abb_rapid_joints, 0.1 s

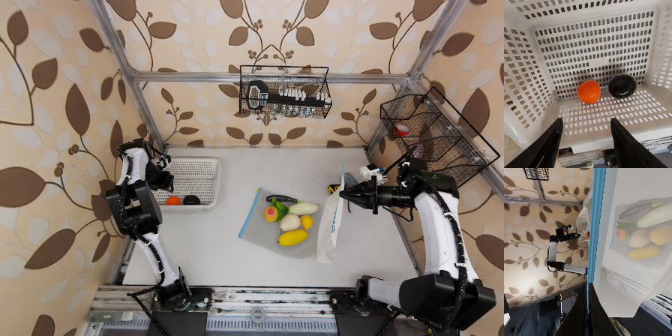R joints -15 73 79 -86 -65 12, 238 -210 323, 30 86 -41, -15 -38 -91, 3. L joints 21 117 105 -77 6 30, 378 433 132, 6 -8 -99, -17 -98 7, 65. Camera -123 62 889, 63 1 -78, 1 -100 0
T_ROB_R: MoveAbsJ [-14.9,73.0,78.8,-85.7,-65.4,11.8], vmax, fine, tool0;
T_ROB_R: g_MoveTo 2.8;
T_ROB_L: MoveAbsJ [21.2,117.1,105.0,-76.9,6.2,30.0], vmax, fine, tool0;
T_ROB_L: g_MoveTo 64.5;

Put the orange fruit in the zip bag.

T_ROB_R: g_MoveTo 0.0;
T_ROB_L: MoveAbsJ [21.9,119.4,104.9,-76.7,8.1,29.8], vmax, fine, tool0;
T_ROB_L: g_MoveTo 65.6;
